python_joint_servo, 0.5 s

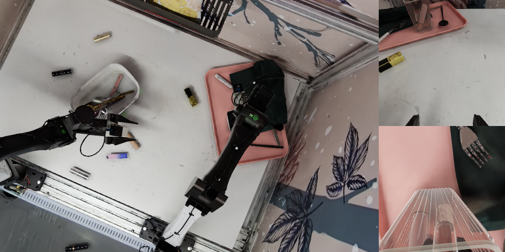R joints -8 143 141 -80 1 -42, 501 -378 90, 12 -2 -99, 55 -83 8, 21. L joints -37 103 48 27 32 22, 311 -46 109, 27 -86 -42, -96 -25 -11, 50. Camera 321 -254 1115, 8 4 -100, 39 -92 0
right.servo_j([-0.133, 2.490, 2.453, -1.398, 0.017, -0.741])
right.gripper.move(0.021)
left.servo_j([-0.651, 1.793, 0.832, 0.473, 0.554, 0.385])
left.gripper.move(0.050)

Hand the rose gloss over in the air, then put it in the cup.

right.servo_j([-0.133, 2.511, 2.496, -1.423, 0.019, -0.741])
right.gripper.move(0.036)
